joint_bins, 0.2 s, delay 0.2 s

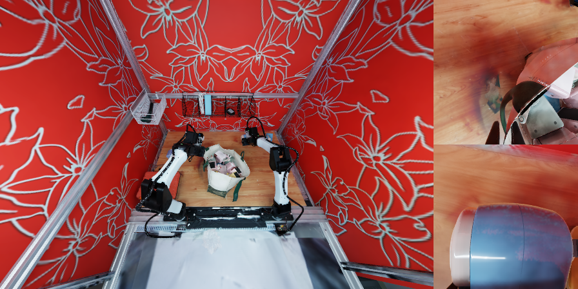R joints 11 131 101 -22 0 -1, 573 -194 51, 61 12 -78, 20 -98 0, 64. L joints -15 82 74 -46 9 -1, 352 174 199, 50 -31 -81, -34 -93 15, 10. Camera -149 80 879, 64 -1 -77, -1 -100 1

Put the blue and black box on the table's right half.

128 128 128 128 128 128 238 128 128 128 128 128 128 0
